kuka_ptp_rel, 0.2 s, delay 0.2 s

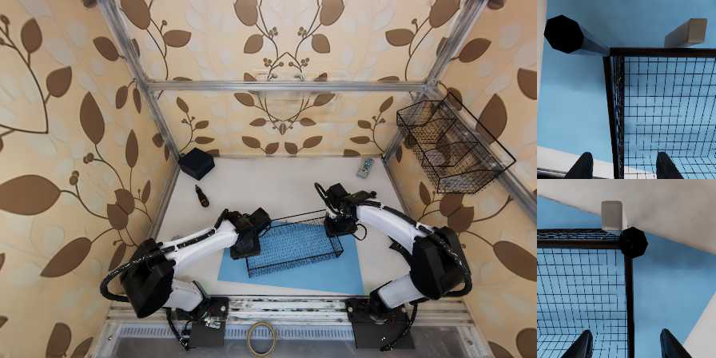R joints 25 88 60 -57 1 13, 249 -189 84, 9 3 -100, 22 -98 -1, 48. L joints -46 80 52 -59 -5 -58, 171 146 82, 9 2 -100, 22 -98 0, 45. Camera -134 60 880, 63 1 -77, 1 -100 0

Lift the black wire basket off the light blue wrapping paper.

R: PTP_REL {A1 0.08, A2 -0.06, A3 0.03, A4 -0.07, A5 0.01, A6 0.07}
R: GRIP(47.1)
L: PTP_REL {A1 0.01, A2 -0.09, A3 -0.06, A4 0.05, A5 0.00, A6 0.01}
L: GRIP(44.0)
